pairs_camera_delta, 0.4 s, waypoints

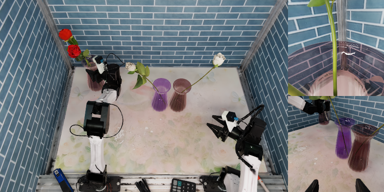R 316 117 1008, -76 -42 49, 63 -65 43, 46. L -287 -160 1214, -80 -48 37, 61 -62 49, 68. Camera 1158, 0 -54 -84

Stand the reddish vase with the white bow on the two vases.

R: position x=+0 y=+0 z=+0 rotation rx=-0.1 ry=-0.1 rz=+0.0 | L: position x=+0 y=-11 z=-24 rotation rx=+4.4 ry=+0.1 rz=-0.3 grip=-17
